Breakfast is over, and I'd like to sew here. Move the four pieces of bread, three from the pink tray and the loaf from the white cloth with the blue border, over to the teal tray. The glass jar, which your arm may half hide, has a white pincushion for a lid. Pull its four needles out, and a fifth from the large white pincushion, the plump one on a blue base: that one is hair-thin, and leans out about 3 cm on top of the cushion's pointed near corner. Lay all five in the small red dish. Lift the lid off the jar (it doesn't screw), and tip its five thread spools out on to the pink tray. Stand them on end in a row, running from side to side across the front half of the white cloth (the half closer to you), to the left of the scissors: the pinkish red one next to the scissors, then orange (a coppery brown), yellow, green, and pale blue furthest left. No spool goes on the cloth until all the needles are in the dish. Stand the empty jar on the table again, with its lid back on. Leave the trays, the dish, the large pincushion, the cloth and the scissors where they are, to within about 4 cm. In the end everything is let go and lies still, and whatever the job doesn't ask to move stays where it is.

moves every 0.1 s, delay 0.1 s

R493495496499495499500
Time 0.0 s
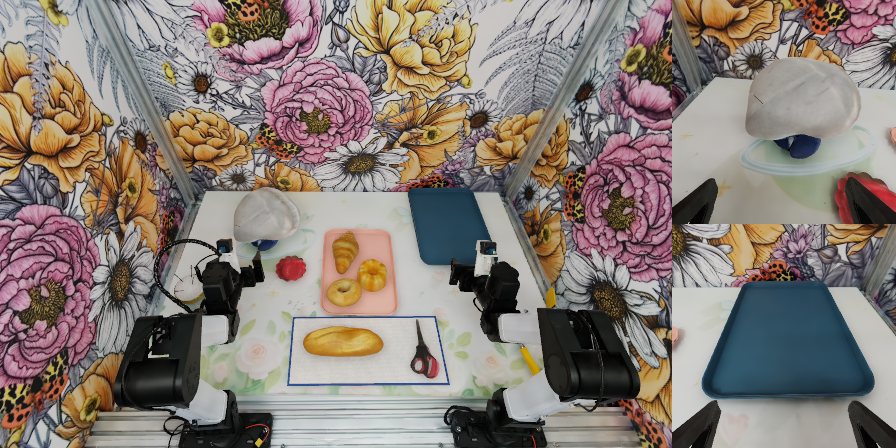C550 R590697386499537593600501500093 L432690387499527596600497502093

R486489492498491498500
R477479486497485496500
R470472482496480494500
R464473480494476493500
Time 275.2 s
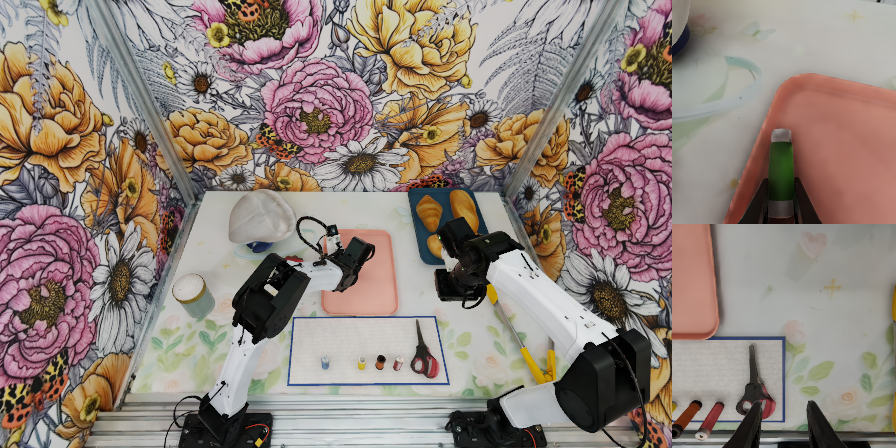C550 R564684348498599515600502501033 L494717404479562575597502526017

hold
hold
hold
hold
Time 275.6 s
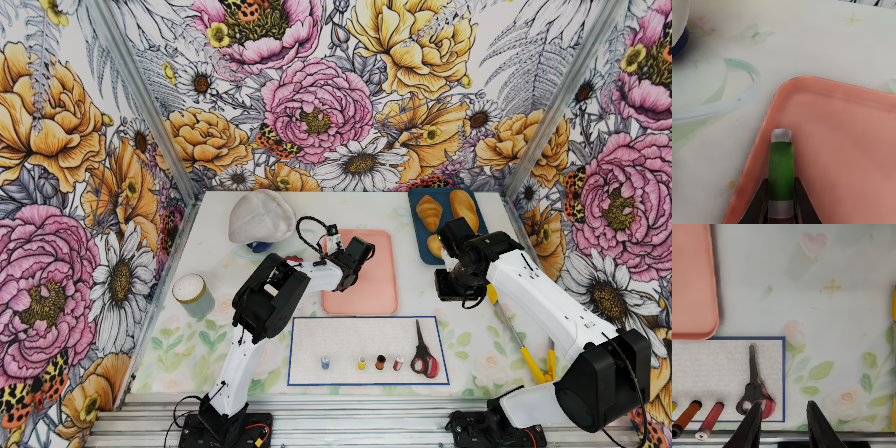C550 R564684348498599515600502501033 L495716404479562576597502526017

L498501499
L499501499
L498501498
L498501498
L498501498
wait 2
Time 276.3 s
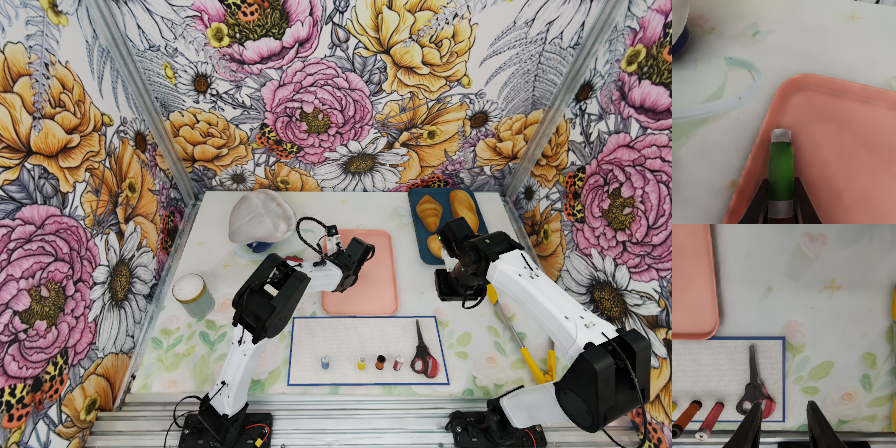C550 R564684348498599515600502501033 L494717404479562576597502525018

hold
L500485500
L500471500
L502454496498500499500
L505437494498500498500
L507440482492499494500
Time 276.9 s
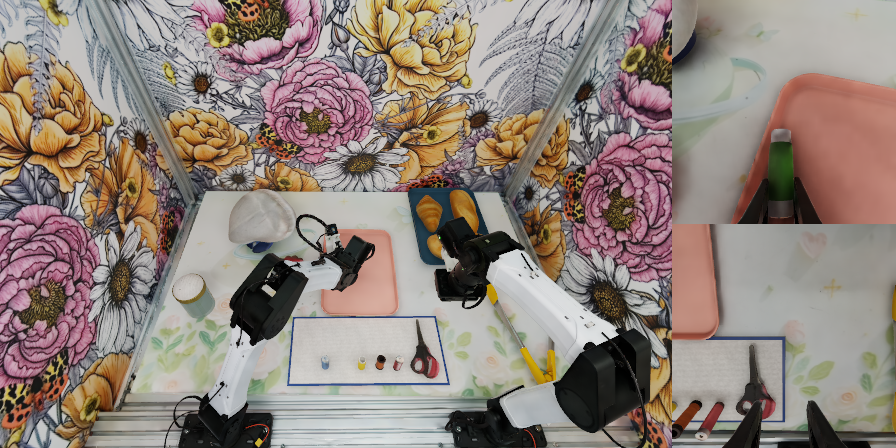C550 R564684348498599515600502501033 L493711402477564574597505525018

L505454469485499491500
L505478454477499490500
L504495446471499490500
L504501443470499490500
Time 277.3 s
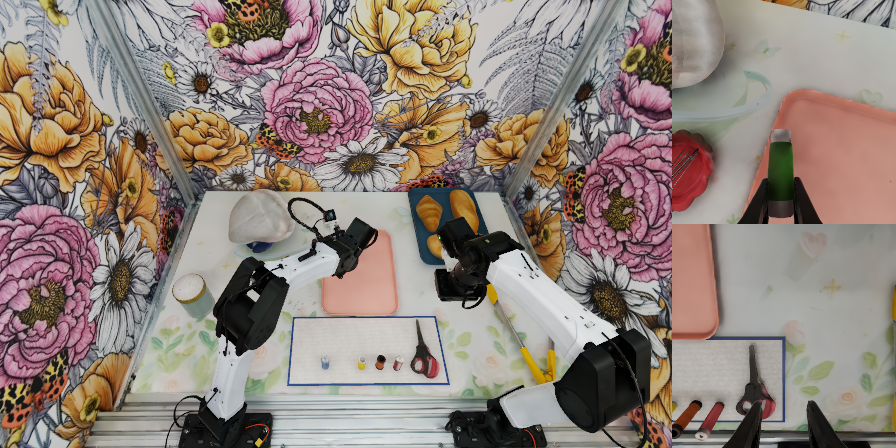C550 R564684348498599515600502501033 L495699395481575564596501526018

L505498443470498489500
L504493443471497488500
L505489444471497487500
L505487444472497487500
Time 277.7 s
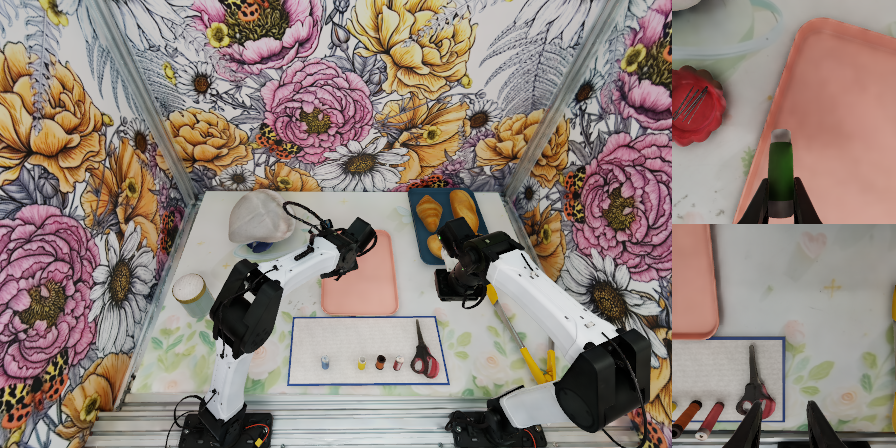C550 R564684348498599515600502501033 L495701380487590541596501528018

L504488443471496488500
L504488443471496488500
L505488442471496488500
L505487441471496487500
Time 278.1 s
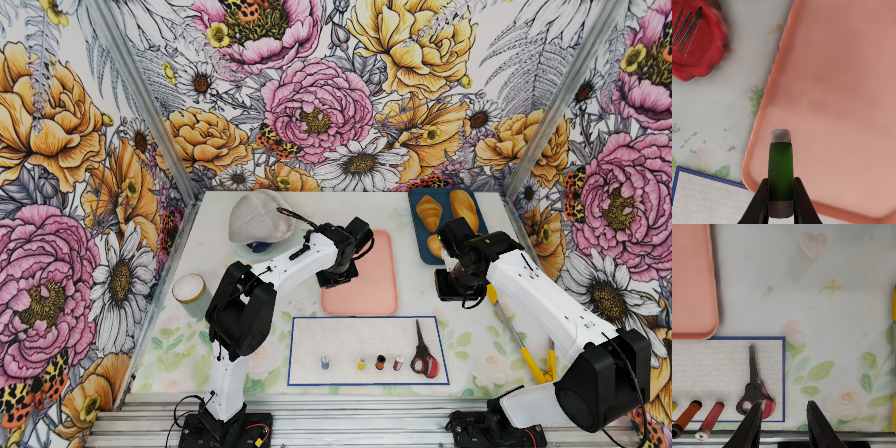C550 R564684348498599515600502501033 L497700366495599516596500530018

L505485442471496487500
L504484442470496488500
L502486440469496489500
L501487439468496489500
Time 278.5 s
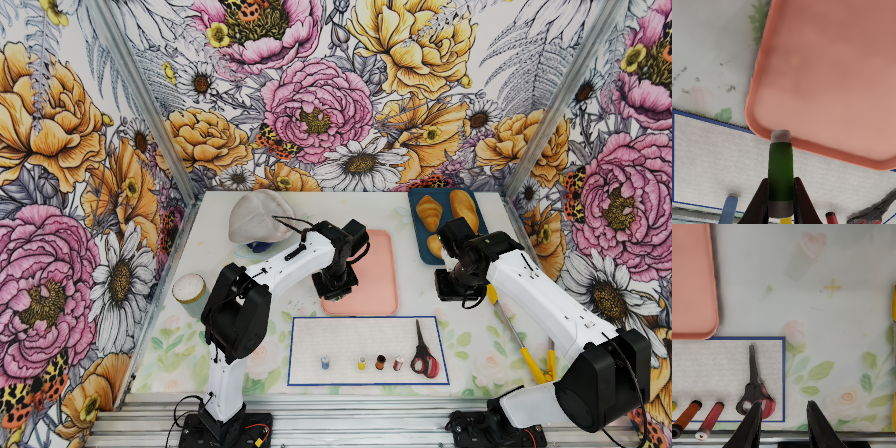C550 R564684348498599515600502501033 L499698352505600492595497531018

L501487438468496489500
L501485438468496489500
L502484439468496489500
L504485438469496489500
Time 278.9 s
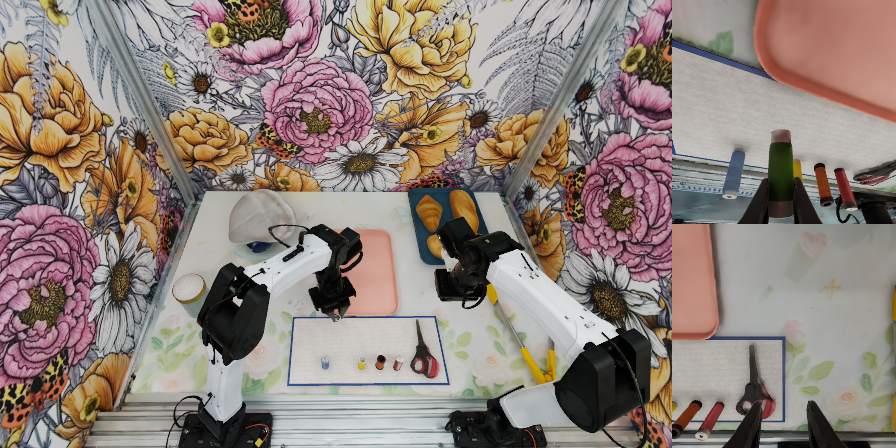C550 R564684348498599515600502501033 L499698337514593466594498534018

L506487439470497489500
L505487453477497492500
L507494463484498494500
L509499470489498495500
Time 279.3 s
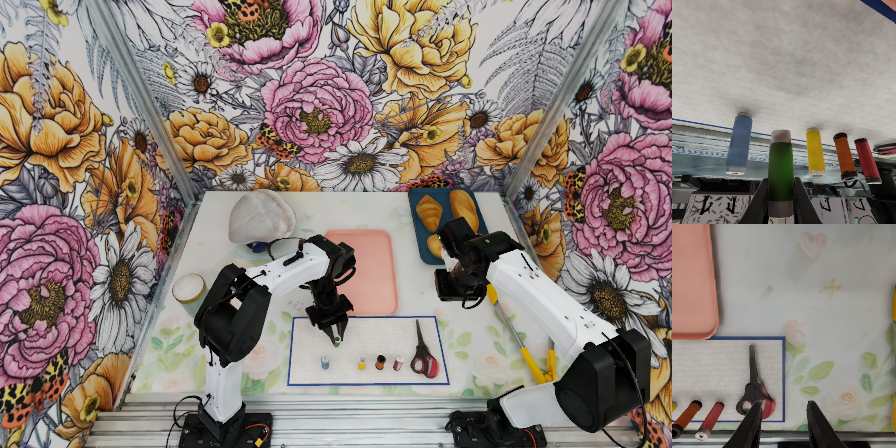C550 R564684348498599515600502501033 L499699325521583449593499537018

L509504472492498496500
L509504479494498496500
L509502486495497497500
L508500489496497497500
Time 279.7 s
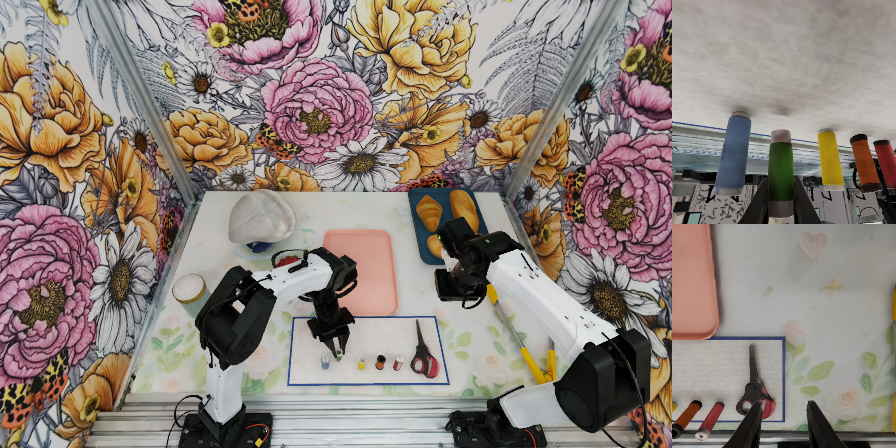C550 R564684348498599515600502501033 L500704320521581446594499535018

L507499489496497498500
L505498488495497499500
L504498489494497499500
L503498490494497499500
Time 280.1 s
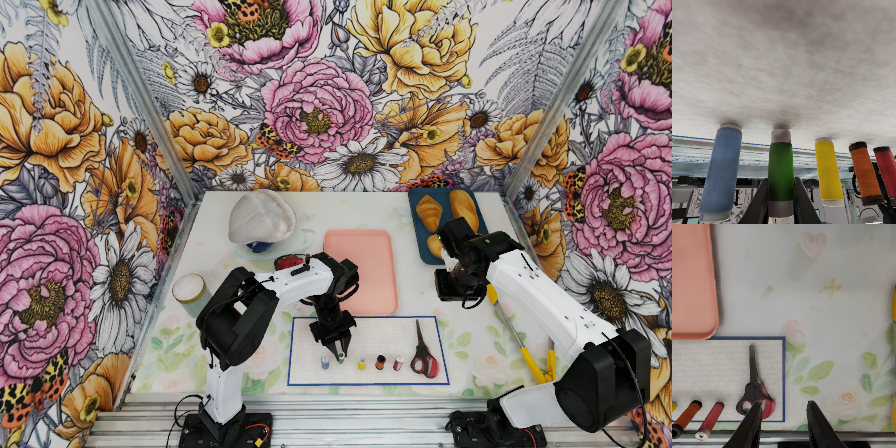C550 R564684348498599515600502501033 L501706319522582447593497535018

L502500490494497499500
L502500490494497500500
L501499490494497500500
L500499491494498501500
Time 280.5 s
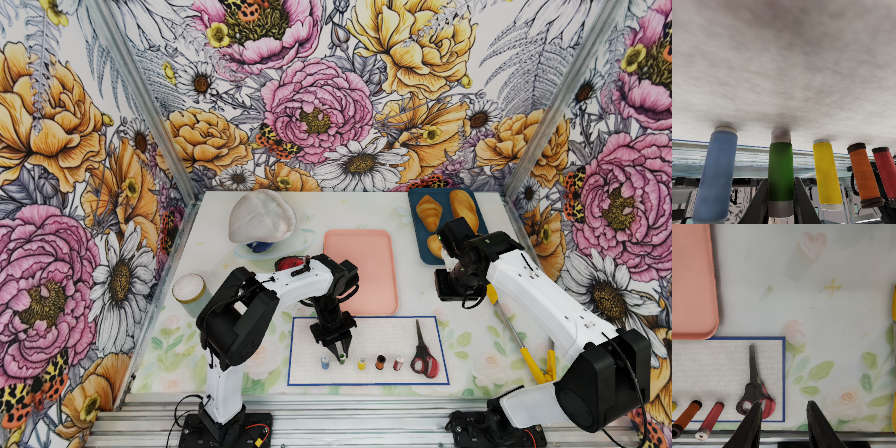C550 R564684348498599515600502501033 L502707319524581447593497536018

L500499491495498501500
L500499491495498501500
L500499491495498501500
L500499492495499501500
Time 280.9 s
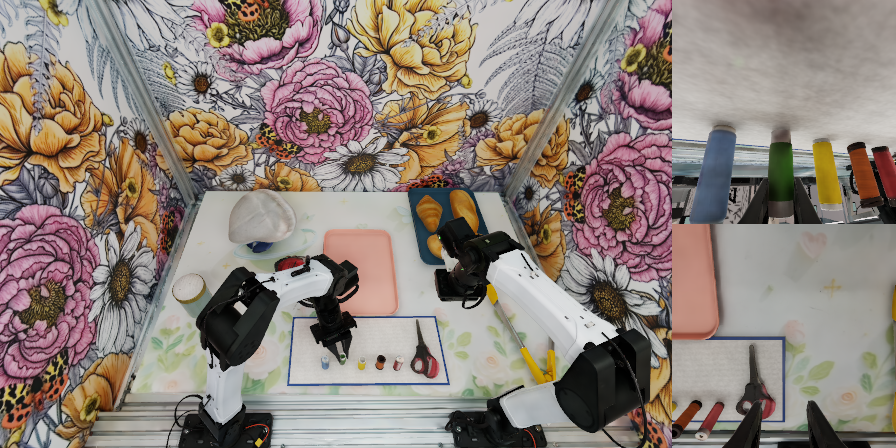C550 R564684348498599515600502501033 L502707319525580446593497537018

L499499494496499501500
L499499495497500501500
L499499496497500501500
L499499496
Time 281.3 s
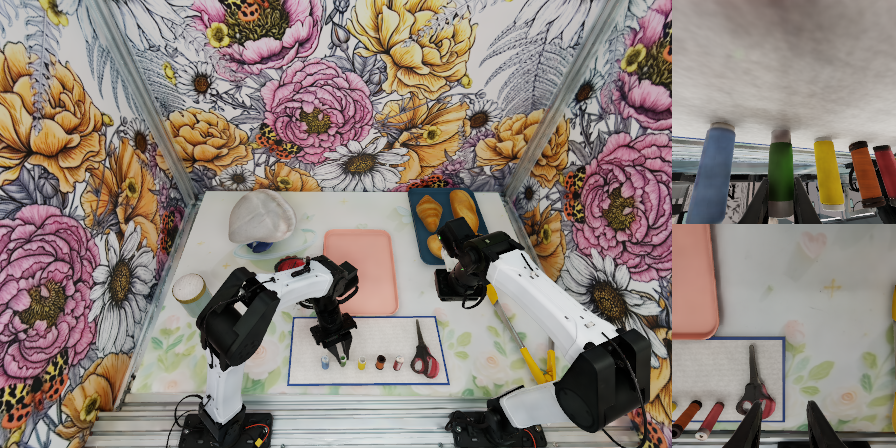C550 R564684348498599515600502501033 L502707318525580445593497538018

L498499497
L498499498
hold
hold
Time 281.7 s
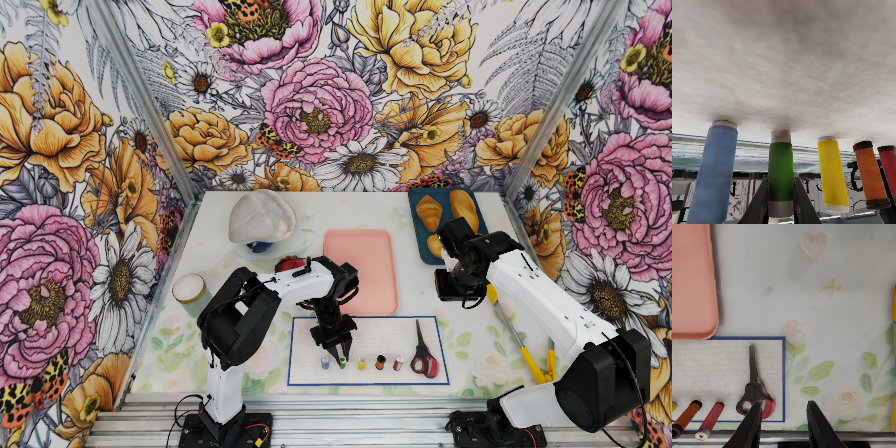C550 R564684348498599515600502501033 L502707317524579443593499538018

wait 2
L501499502
L501499502
L501499501
L501499501
hold
L501499501501500500514
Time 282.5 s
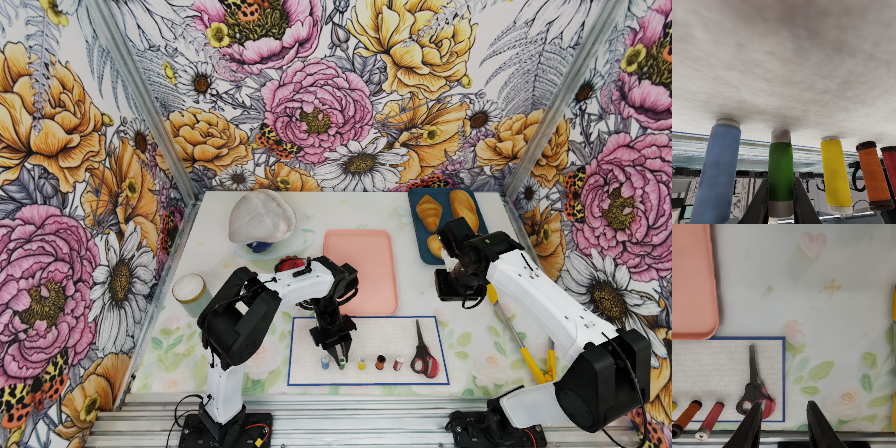C550 R564684348498599515600502501033 L502707316524578443593499538018

L501499501501500500512
L501499501501500500507
L501499502
L501499502
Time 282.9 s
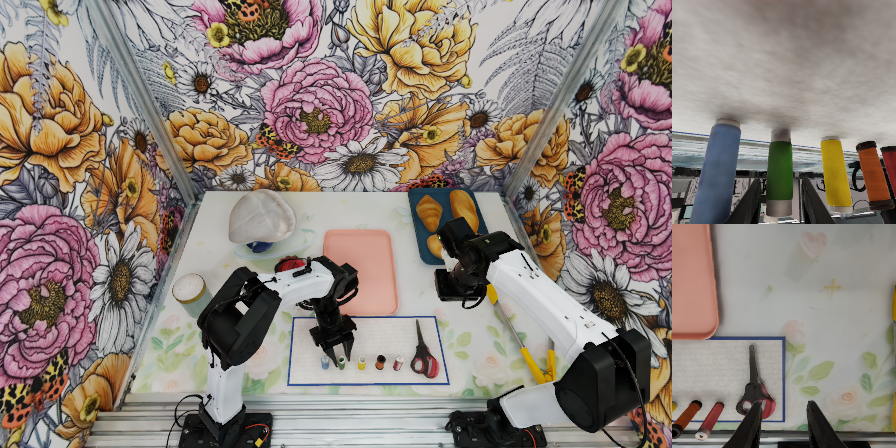C550 R564684348498599515600502501033 L502706317524579443593499538030

L501499502
L498495506
L496490511500499500500
L494486514
L492485515
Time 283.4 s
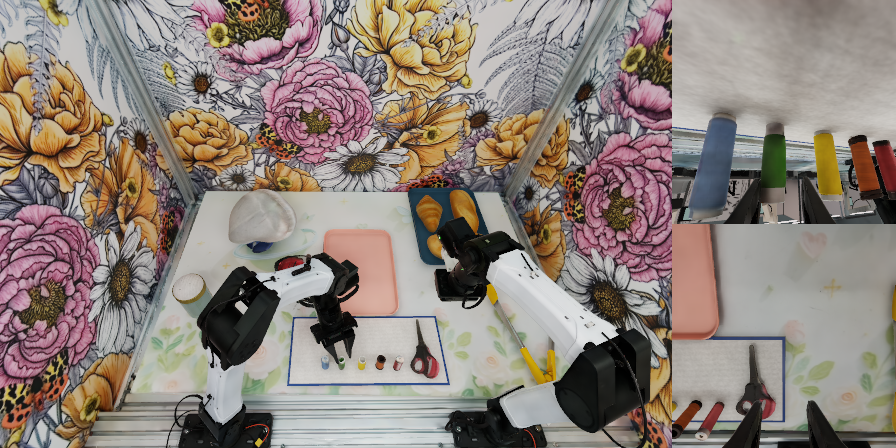C550 R564684348498599515600502501033 L503703320526579444592497539030

L488481517502503503500
L485478520505506505500
L480473526510509507500
L474471530514512509500
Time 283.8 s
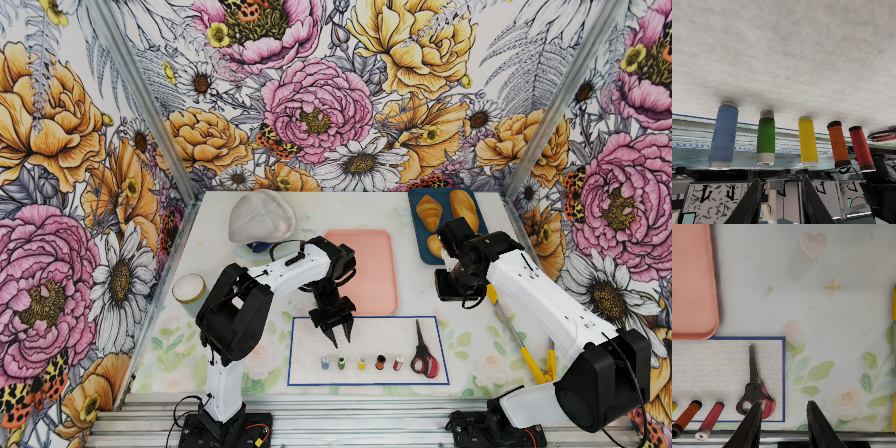C550 R564684348498599515600502501033 L501695327525582449593494536030

L466477526516513510500
L461484521518514511500
L455491514519513511500
L455489513523513508500
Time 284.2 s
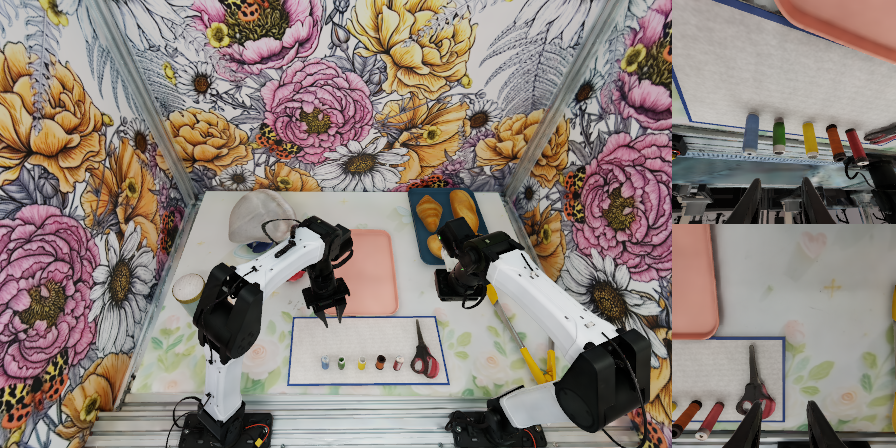C550 R564684348498599515600502501033 L494690335514591460597497525030

L455488513526513507500
L457490517527513506500
L461493521527513505500
L464496523526512505500
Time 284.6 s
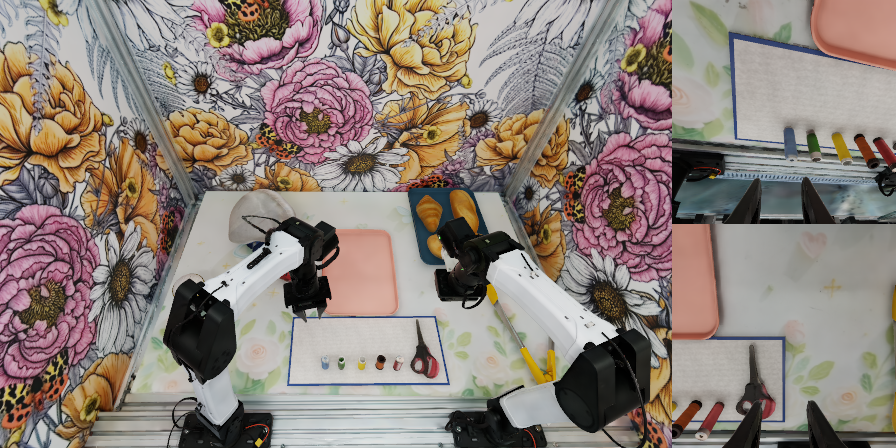C550 R564684348498599515600502501033 L481686336506598479599497514030

L472498521522510504500
L477497520520509504500
L481497519518508503500
L482497517516506503500
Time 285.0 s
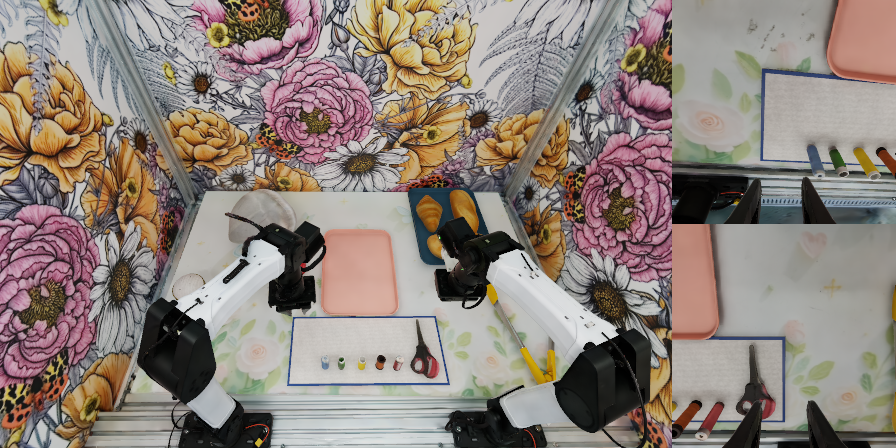C550 R564684348498599515600502501033 L473685339503600494600498505030

L484497516515505502500
L487497515513505502500
L488497514513504502500
L489497514512504502500
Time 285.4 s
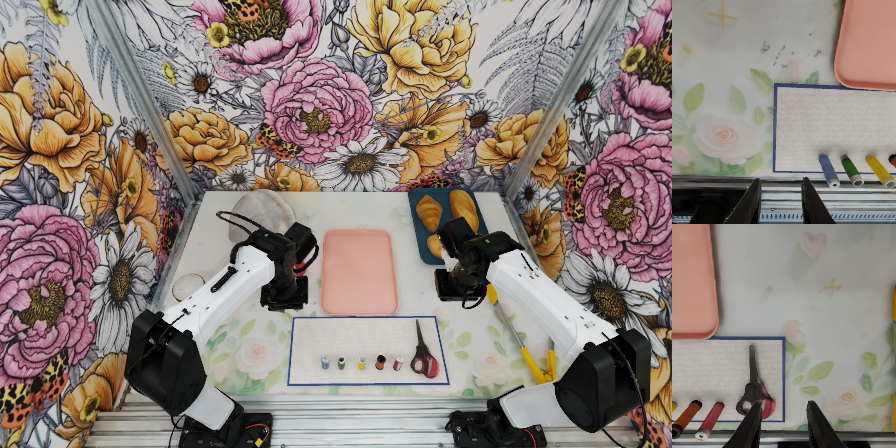C550 R564684348498599515600502501033 L470685341501600502600499501030

L488497513512504502500
L489496513512503502500
L491497512510502502500
L494498511509501501500
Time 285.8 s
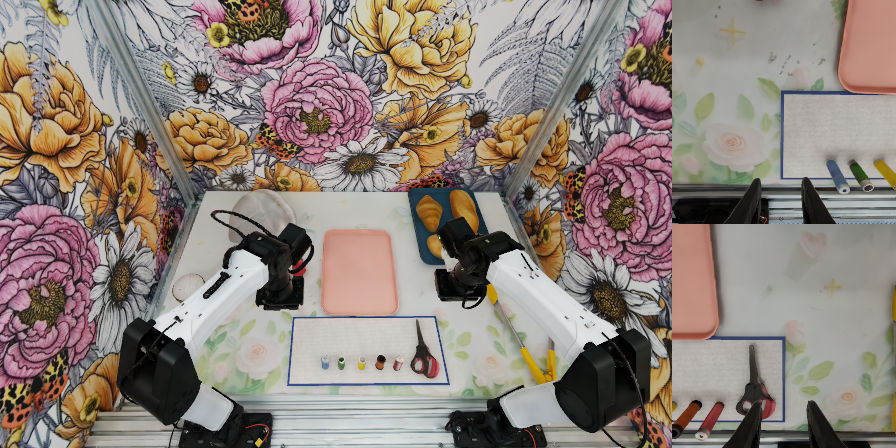C550 R564684348498599515600502501033 L467684342501600507600499498030

L496499511507501501500
L496499510507501501500
L497498510507500501500
L497498509507500501500
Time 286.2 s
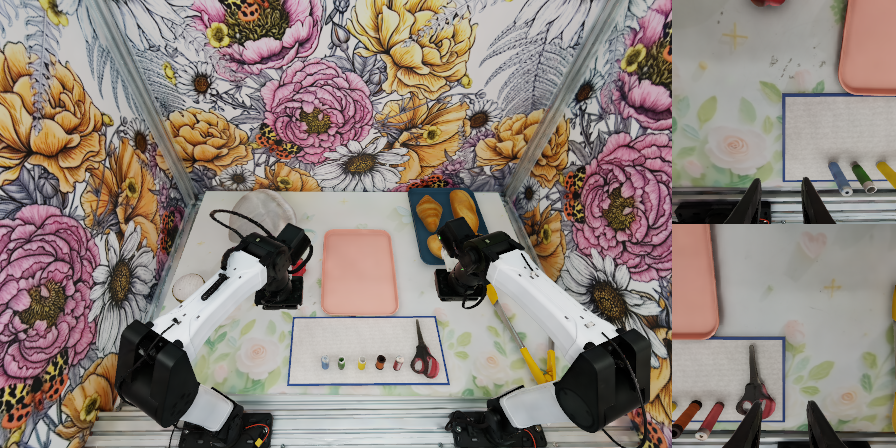C550 R564684348498599515600502501033 L467685342501600509600500497030

L497498508506500501500
L498498505504500500500
L499499504
hold
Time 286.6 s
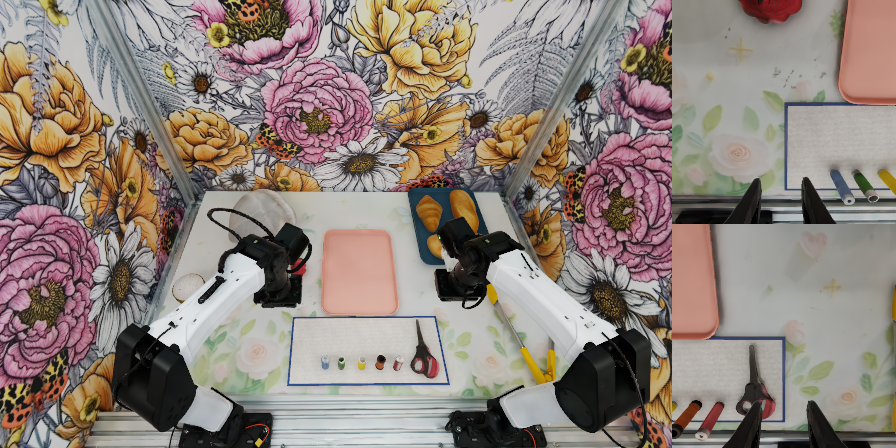C550 R564684348498599515600502501033 L466684345500599514600500497030

hold
hold
L500501498
hold
hold
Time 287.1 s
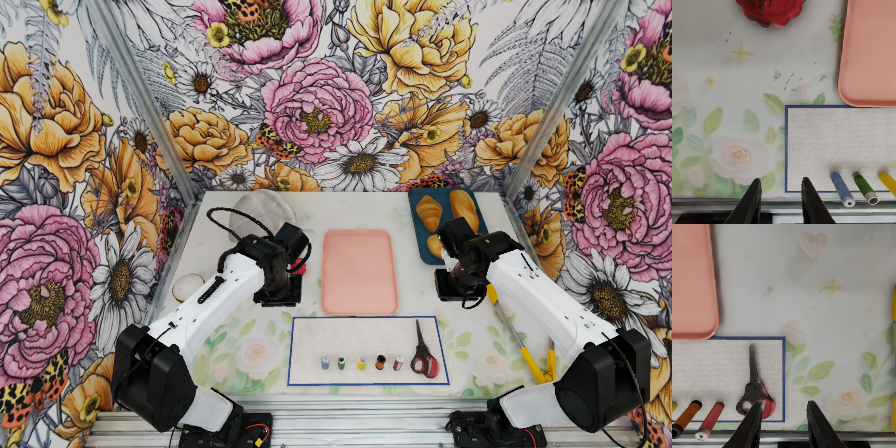C550 R564684348498599515600502501033 L466684345500599514600500497030

hold
hold
hold
hold
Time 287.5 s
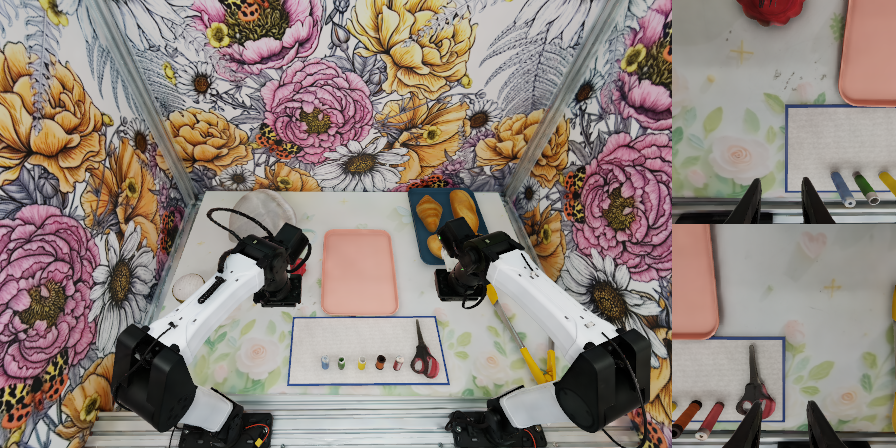C550 R564684348498599515600502501033 L466684345500599514600500497030

hold
hold
hold
hold
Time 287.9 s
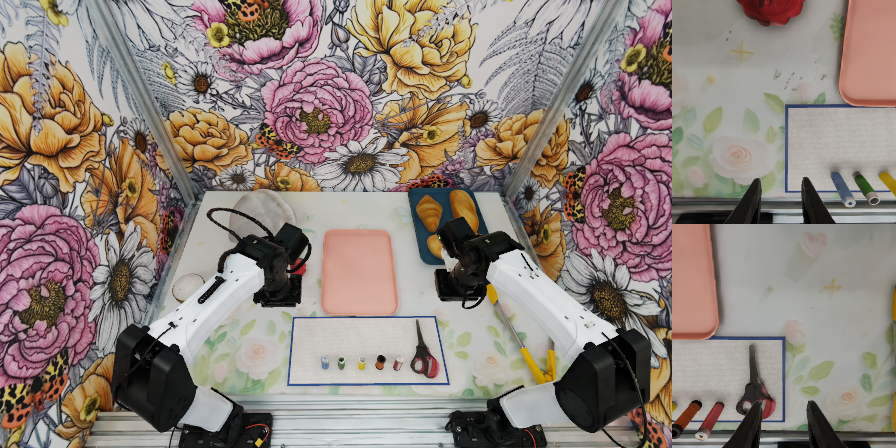C550 R564684348498599515600502501033 L466684345500599514600500497030

hold
hold
hold
hold
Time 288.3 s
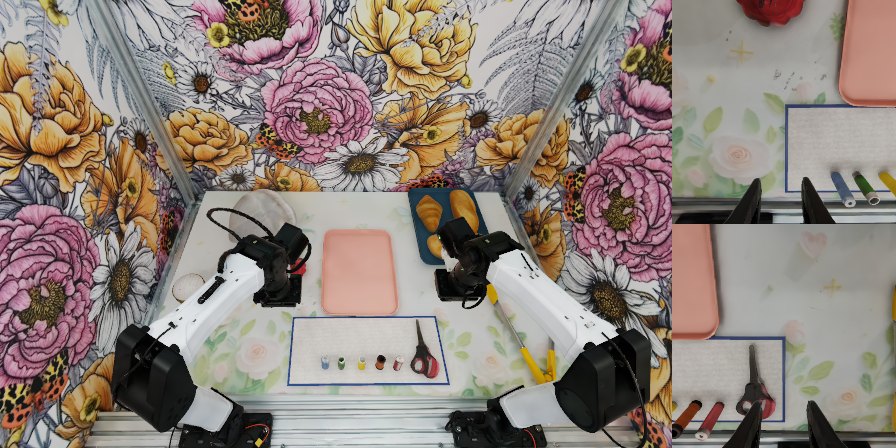C550 R564684348498599515600502501033 L466684345500599514600500497030

done
